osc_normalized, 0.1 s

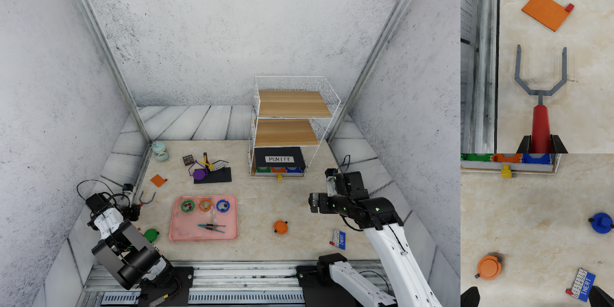R 202 -287 238, 55 0 -84, 0 -100 0, 93. L 251 476 86, 61 -3 -79, -5 -100 1, 15. Camera -135 56 890, 66 0 -75, -1 -100 0

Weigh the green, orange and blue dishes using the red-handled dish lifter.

[0.000, 0.000, 0.000, 0.000, 0.000, 0.000, -1.00, -0.074, -0.130, 0.042, 0.002, 0.046, -0.005, 1.00]
